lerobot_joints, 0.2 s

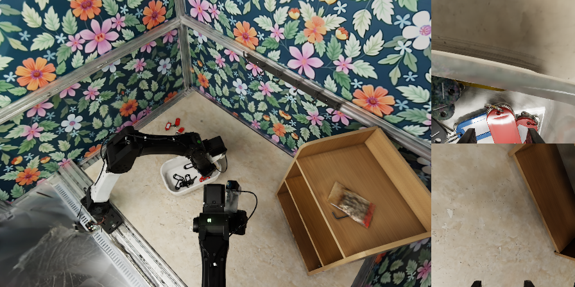R joints 42 83 76 -63 30 6, 292 -155 214, 55 -17 -82, 38 -82 43, 33. L joints -27 124 95 -51 -2 -17, 407 110 38, 16 -3 -99, -17 -99 1, 36. Camera 60 -259 1010, 41 37 -83, 67 -74 0
{"right_j1.pos": 42.1, "right_j2.pos": 82.5, "right_j3.pos": 76.4, "right_j4.pos": -62.7, "right_j5.pos": 29.8, "right_j6.pos": 5.6, "right_grip.pos": 36, "left_j1.pos": -26.9, "left_j2.pos": 124.0, "left_j3.pos": 95.1, "left_j4.pos": -51.5, "left_j5.pos": -2.1, "left_j6.pos": -17.0, "left_grip.pos": 39}

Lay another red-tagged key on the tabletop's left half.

{"right_j1.pos": 42.1, "right_j2.pos": 82.5, "right_j3.pos": 76.4, "right_j4.pos": -62.7, "right_j5.pos": 29.8, "right_j6.pos": 5.6, "right_grip.pos": 37, "left_j1.pos": -26.9, "left_j2.pos": 126.0, "left_j3.pos": 94.7, "left_j4.pos": -50.4, "left_j5.pos": -1.8, "left_j6.pos": -16.5, "left_grip.pos": 39}
